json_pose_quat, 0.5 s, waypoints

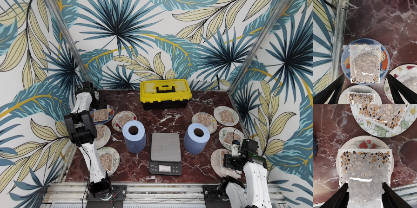R 134 -363 57, 23 -7 -97, -23 -97 1, 59. L 493 448 83, 31 6 -95, 19 -98 0, 93. Camera -97 54 880, 62 -1 -78, 0 -100 1
{"right": {"position": [0.134, -0.363, 0.057], "rotation": [0.020, 0.986, -0.115, 0.120], "gripper": 0.059}, "left": {"position": [0.493, 0.448, 0.083], "rotation": [0.016, -0.982, -0.095, -0.162], "gripper": 0.093}}

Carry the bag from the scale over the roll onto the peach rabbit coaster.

{"right": {"position": [0.148, -0.366, 0.035], "rotation": [0.016, 0.981, -0.097, 0.167], "gripper": 0.045}, "left": {"rotation": [0.016, -0.982, -0.095, -0.161], "gripper": 0.094}}
